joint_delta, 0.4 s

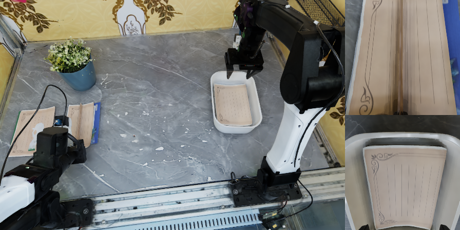R joints 1 111 94 -75 0 9, 359 -293 130, -2 1 -100, -13 -99 0, 63. L joints -18 48 3 -4 -13 -14, 215 271 21, 68 1 -73, 1 -100 -1, 2. Camera -115 -13 702, 51 -6 -86, -12 -99 0

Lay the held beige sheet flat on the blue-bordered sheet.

R500500500500500500501 L503498501508502503498
